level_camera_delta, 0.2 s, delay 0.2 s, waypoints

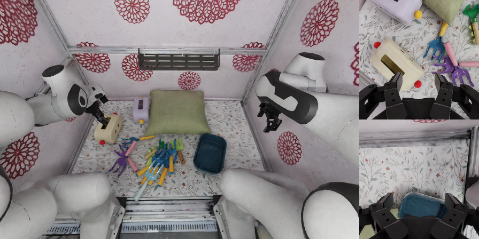R 394 561 438, -2 100 -1, -3 -1 -100, 85. L -383 612 503, 7 98 20, 62 11 -78, 54. Camera 868, 1 78 63, 100 -1 0

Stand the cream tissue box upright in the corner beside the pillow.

R503505496501498498500 L485547530509459489501
